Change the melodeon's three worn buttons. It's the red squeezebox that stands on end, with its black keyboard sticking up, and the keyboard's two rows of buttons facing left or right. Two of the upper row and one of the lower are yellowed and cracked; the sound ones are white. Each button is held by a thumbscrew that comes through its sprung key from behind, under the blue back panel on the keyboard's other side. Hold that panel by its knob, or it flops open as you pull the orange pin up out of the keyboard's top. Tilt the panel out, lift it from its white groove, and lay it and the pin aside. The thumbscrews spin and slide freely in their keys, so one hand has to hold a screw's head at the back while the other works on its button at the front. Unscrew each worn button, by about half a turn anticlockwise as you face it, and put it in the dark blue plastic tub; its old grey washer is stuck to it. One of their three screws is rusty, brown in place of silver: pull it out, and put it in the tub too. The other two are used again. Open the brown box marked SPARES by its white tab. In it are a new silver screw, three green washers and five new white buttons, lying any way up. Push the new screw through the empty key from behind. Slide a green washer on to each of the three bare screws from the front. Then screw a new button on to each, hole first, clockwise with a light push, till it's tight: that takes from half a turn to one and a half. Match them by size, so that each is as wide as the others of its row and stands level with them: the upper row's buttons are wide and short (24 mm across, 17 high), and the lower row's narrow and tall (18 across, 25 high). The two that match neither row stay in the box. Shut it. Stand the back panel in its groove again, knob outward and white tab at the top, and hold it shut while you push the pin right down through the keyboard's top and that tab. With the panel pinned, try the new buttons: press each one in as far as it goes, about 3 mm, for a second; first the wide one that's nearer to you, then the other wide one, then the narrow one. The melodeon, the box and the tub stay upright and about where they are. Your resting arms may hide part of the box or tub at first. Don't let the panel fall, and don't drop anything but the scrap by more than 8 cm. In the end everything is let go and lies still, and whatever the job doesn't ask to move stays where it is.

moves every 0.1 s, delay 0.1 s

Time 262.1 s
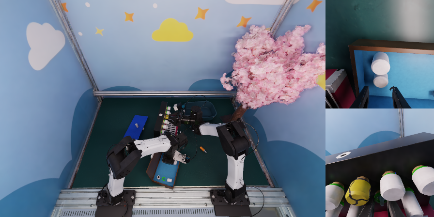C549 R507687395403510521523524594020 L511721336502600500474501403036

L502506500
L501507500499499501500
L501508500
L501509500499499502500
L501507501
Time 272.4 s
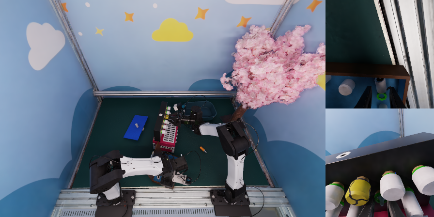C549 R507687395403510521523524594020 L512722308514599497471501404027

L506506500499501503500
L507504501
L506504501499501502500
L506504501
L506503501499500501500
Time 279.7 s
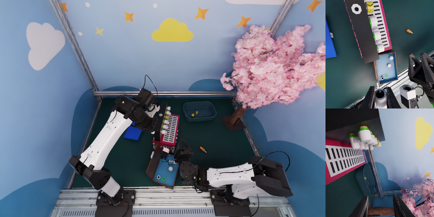C549 R525671345493506600522403507038 L492655352538591518587472459018

R498494503 L532508519493484494490
R498495502 L533512517492483494490
R499497501 L534514515492483494490
L530512513494485495490
L531516511493485495490
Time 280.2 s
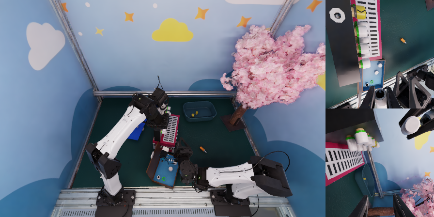C549 R525670346493505600523403506038 L507662357540591512591463481018

L530516509494485496490
L525513508495488496490
L522514507496489497490
L518513506497490497490
L516513505497491498490
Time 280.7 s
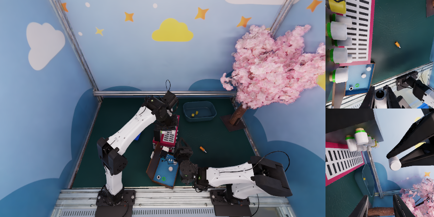C549 R525670346493505600523403506038 L517667358542590511591458495018

L514515503496492499490
L509515504497494500490
L506515504497495501490
L504513503498496501490
L505513502498496501490
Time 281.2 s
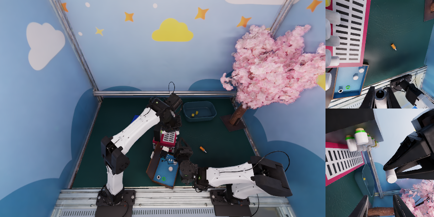C549 R525670346493505600523403506038 L521670358544589510590456502018

L505514501498496501490
L505515502498496501490
L504515502498496501490
L502512503498497501490
L500510503
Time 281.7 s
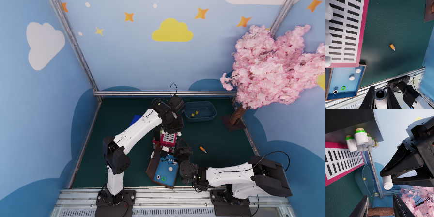C549 R525670346493505600523403506038 L524672358544589509589455505018

L499509503
L499508503
L498508503
L498508503
L498508503
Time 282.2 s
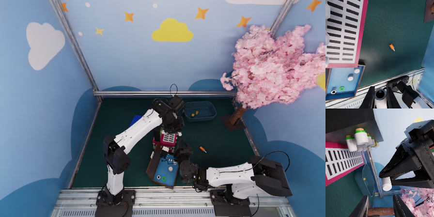C549 R525670346493505600523403506038 L524673358544589509589455506018

L498505503
L498503503
L498500502
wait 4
R500500500500499500500
R501500501499498500500
R501500501498497500500
R501500501498495500500
